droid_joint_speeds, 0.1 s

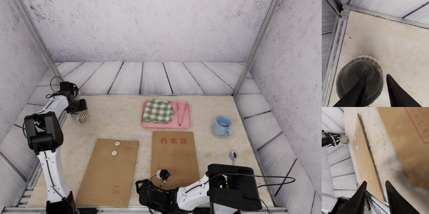R joints 84 90 24 23 28 108, 119 21 48, 55 59 -59, -32 -50 -80, 39. L joints 11 132 110 -39 5 -2, 555 403 77, 49 1 -87, 18 -98 9, 40. Camera -149 -67 880, 67 0 -74, 0 -100 0

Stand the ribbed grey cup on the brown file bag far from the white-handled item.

[-0.01, -0.03, 0.01, 0.01, -0.01, 0.00, 0.54, 0.00, 0.02, 0.03, 0.00, 0.00, 0.00, 0.55]
